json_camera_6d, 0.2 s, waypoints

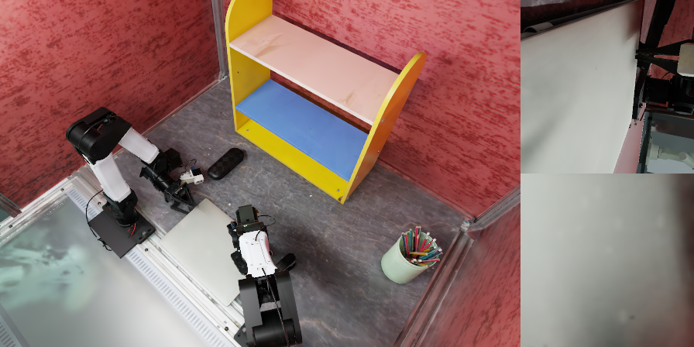R -29 272 992, -4 51 86, 84 -45 31, 0. L -227 113 1071, 73 68 -10, 23 -38 -90, 88. Camera 1007, 0 -55 -84
{"right": {"position": [-0.029, 0.272, 0.992], "rotation": [-0.547, -0.730, 0.409, 0.836, -0.452, 0.311], "gripper": 0.000}, "left": {"position": [-0.227, 0.113, 1.071], "rotation": [0.648, -0.626, 0.434, 0.234, -0.379, -0.895], "gripper": 0.088}}

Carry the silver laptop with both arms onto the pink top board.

{"right": {"position": [-0.024, 0.285, 1.002], "rotation": [-0.557, -0.719, 0.415, 0.830, -0.467, 0.306], "gripper": 0.000}, "left": {"position": [-0.217, 0.121, 1.076], "rotation": [0.651, -0.627, 0.429, 0.243, -0.363, -0.899], "gripper": 0.088}}
